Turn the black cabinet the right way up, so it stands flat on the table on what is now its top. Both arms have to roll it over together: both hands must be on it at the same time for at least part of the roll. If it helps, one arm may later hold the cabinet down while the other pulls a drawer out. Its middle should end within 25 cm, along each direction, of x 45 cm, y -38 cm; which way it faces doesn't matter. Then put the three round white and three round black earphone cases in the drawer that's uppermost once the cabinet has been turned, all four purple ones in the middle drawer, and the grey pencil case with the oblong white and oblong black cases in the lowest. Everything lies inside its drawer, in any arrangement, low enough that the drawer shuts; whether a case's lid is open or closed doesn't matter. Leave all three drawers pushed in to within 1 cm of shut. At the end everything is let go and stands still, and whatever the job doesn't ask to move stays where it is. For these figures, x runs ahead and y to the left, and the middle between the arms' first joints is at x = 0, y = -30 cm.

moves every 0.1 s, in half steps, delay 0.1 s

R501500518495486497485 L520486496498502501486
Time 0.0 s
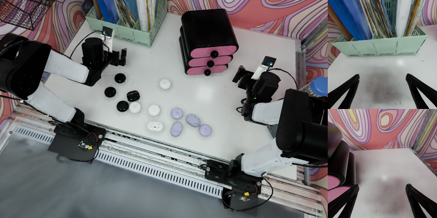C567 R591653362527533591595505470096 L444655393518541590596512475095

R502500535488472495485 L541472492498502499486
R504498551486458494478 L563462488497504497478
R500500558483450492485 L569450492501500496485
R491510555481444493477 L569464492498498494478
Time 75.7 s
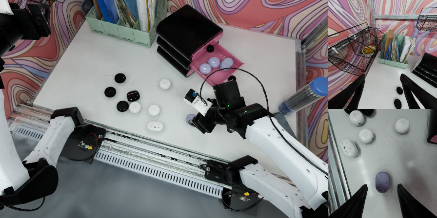C567 R528658312456585530559501581060 L416578354504528596600500496072

hold
R501526504
R502552506500496500500
R502570506
R500570508
R499548517507500502500
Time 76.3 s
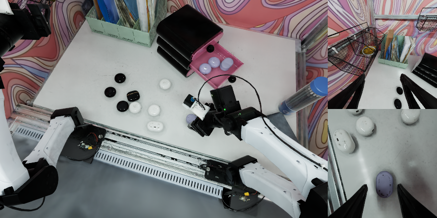C567 R528667310457586527557503582060 L416578354504528596600500496072

R498530521509500504500
R498516521509502504500
R499512517507502502500
R500508513504502501469
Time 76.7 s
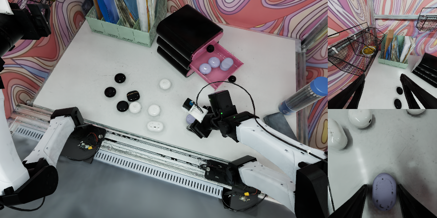C567 R528673311456585529556501583060 L416578354504528596600500496072

R502508508500502500469
R502504506500502500483
R503504503498502499489
R506468505495508497476
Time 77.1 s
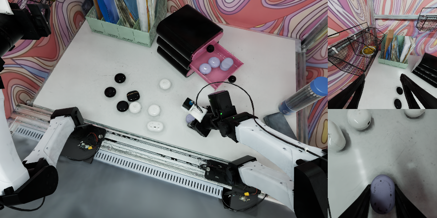C567 R527673312455584530556500583041 L416578354504528596600500496072

R506432507493514498476
R509422518488528495476
R516430527486542494490
R525458520478552490490
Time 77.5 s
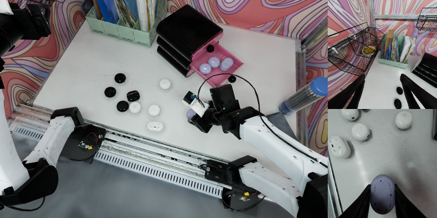C567 R527662316457584534563501578041 L416578354504528596600500496072

R532474516474556489490
R533474522476558488490
R532470530478560490490
R530468533482562489490
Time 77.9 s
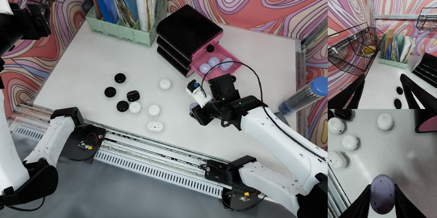C567 R530658318467588533578506563041 L416578354504528596600500496072

R530468533485562490490
R532466532486562489490
R535466534488562489490
R535466536490562488490
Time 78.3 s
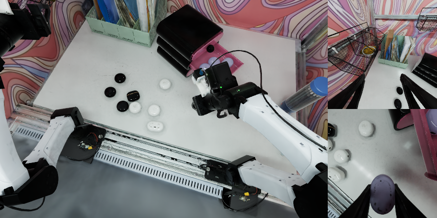C567 R532653324478591534592507539041 L416578354504528596600500496072

R535466536492562488490
R537466535494562487490
R537466535495562489490
R537466535497562488490
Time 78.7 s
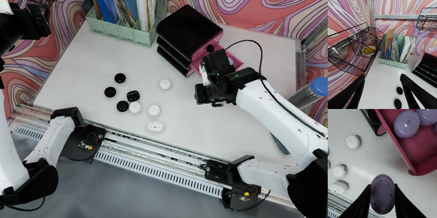C567 R535649329490593535599506514041 L416578354504528596600500496072

R538466537499564488490
R540468536500564487490
R542466538502564487490
R542468538504564486490
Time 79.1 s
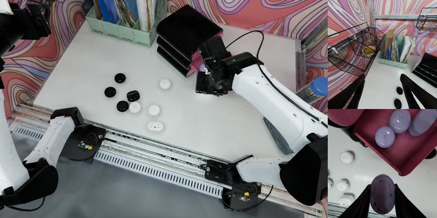C567 R538644335501594535599503487041 L416578354504528596600500496072

R545468539506564484490
R545470539508562483490
R547470540510562483490
R549472540511562482490
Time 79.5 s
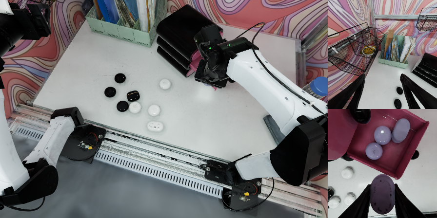C567 R541640342514593534592501461041 L416578354504528596600500496072

R550474542514562483490
R552480543516562483490
R557482544515562481490
R561490551517560480490
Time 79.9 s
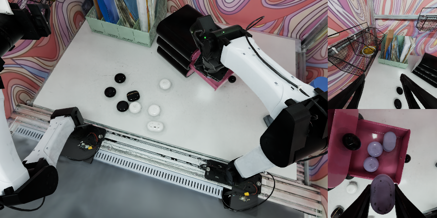C567 R544638349525590534579501439041 L416578354504528596600500496072

R562494557519558480490
R557518546514542483490
R549532532510528485490
R539530518507518488490
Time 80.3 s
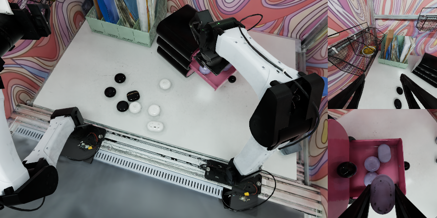C567 R549640357536588533564503423041 L416578354504528596600500496072

R532532509505512488490
R529532506504510486490
R528532504502508487490
R528528504502508487490
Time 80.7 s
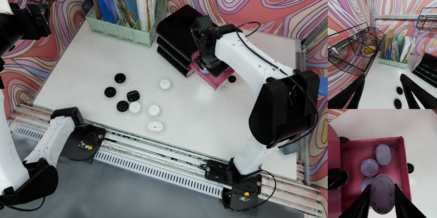C567 R550646357537587533562503421041 L416578354504528596600500496072

R526518505503508489490
R528518504502508487490
R528518502502508487490
R527520500500508487490
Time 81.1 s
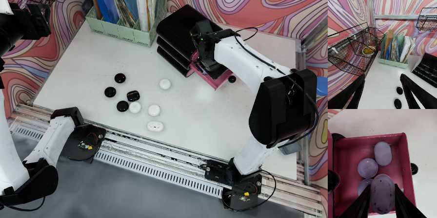C567 R550649358537587534562504421041 L416578354504528596600500496072

R529520500500508487490
R528514502500508487490
R527510500500508487490
R525510499499506488490
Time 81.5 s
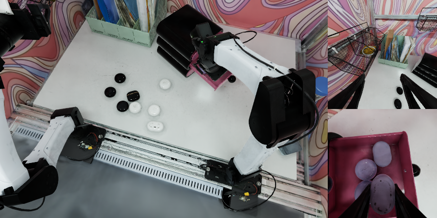C567 R551651358537586534561505421041 L416578354504528596600500496072

R524510497497506488490
R524510495497506488490
R524508495497506488490
R522508496497506488490
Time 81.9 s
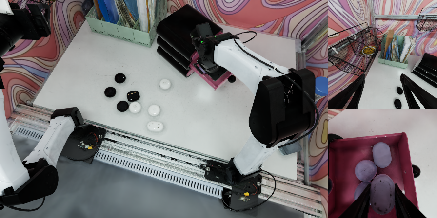C567 R552651358539586535561505421041 L416578354504528596600500496072

R515506496498504492490
R509502495498502494490
R505496496
R502494499
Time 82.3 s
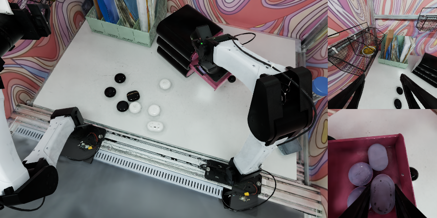C567 R554652358542585533560501420041 L416578354504528596600500496072

R500494500
R499494502
R499496502
R497496503
R497496503
R497496503
R497496503
R499496502
R499496502501500502514
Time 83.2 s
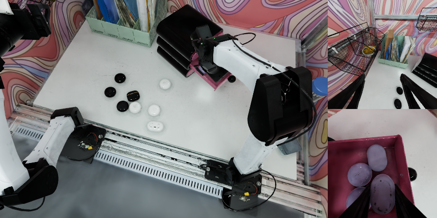C567 R554652358543584533559501419041 L416578354504528596600500496072

R497496503501500502509
R499496502501500502507
R499496502
hold
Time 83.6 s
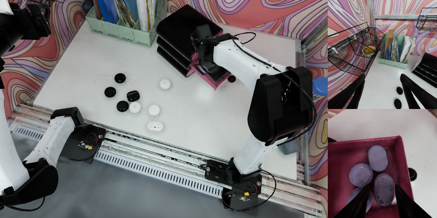C567 R554652358543584533559501419050 L416578354504528596600500496072

hold
hold
R498486501
R496472501
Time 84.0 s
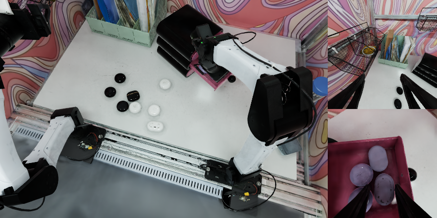C567 R554651358543584533559501419050 L416578354504528596600500496072

R493452504
R492442502
R500436494492494502500
R510438483485486504500
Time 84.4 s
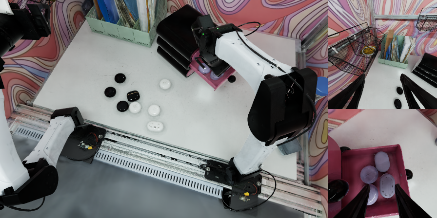C567 R553643361542584535559504419050 L416578354504528596600500496072

R517460474476474509500
R522476469470464513500
R518484468472454517500
R511486472474448518500
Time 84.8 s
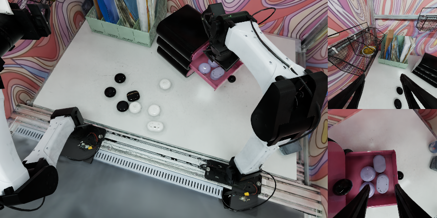C567 R558637358535589528567497426050 L416578354504528596600500496072

R505488476479444521500
R504490478481440522500
R504494478486438523500
R503496476488438524500
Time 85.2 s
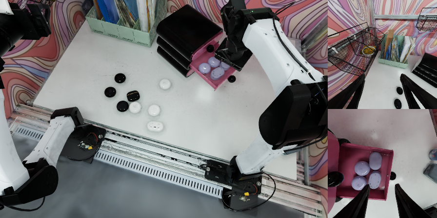C567 R561636356523594526580497440050 L416578354504528596600500496072

R502500477495436524500
R500502477498436523500
R498502480503434524500
R498498486509434522500
